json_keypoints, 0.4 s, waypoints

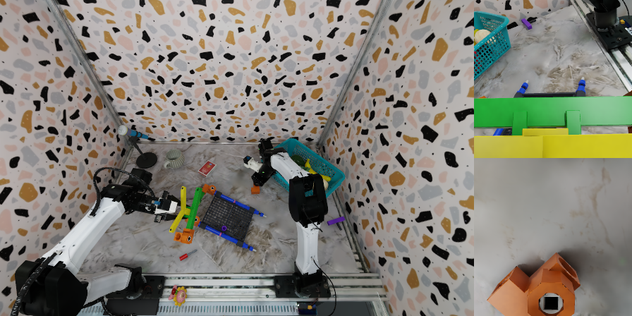R 435 -173 70, 16 19 -97, 76 -65 0, 51. L 189 116 241, -6 -93 -37, -94 17 -28, 36. Camera -114 -55 889, 64 -1 -76, 0 -100 1
{"right": {"points": [415.4, -196.4, 185.6, 408.2, -150.0, 69.6, 462.1, -196.1, 69.5]}, "left": {"points": [196.0, 227.0, 285.5, 162.8, 120.7, 232.7, 215.7, 111.1, 248.4]}}

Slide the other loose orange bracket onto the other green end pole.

{"right": {"points": [417.5, -191.9, 164.6, 410.5, -145.3, 48.5, 465.1, -192.2, 48.8]}, "left": {"points": [195.8, 227.0, 285.4, 168.5, 119.7, 234.3, 209.7, 112.2, 246.6]}}
